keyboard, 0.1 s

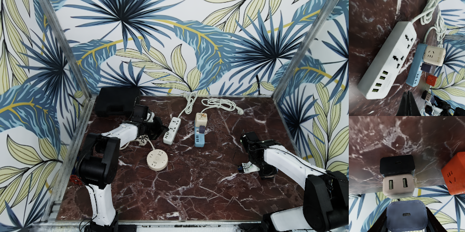R 437 806 357, 63 77 13, -6 -12 99, 43. L -21 800 549, 71 60 37, 53 -80 29, 0. Camera 890, 2 78 62, 100 -2 0

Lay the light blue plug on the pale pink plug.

R> x42
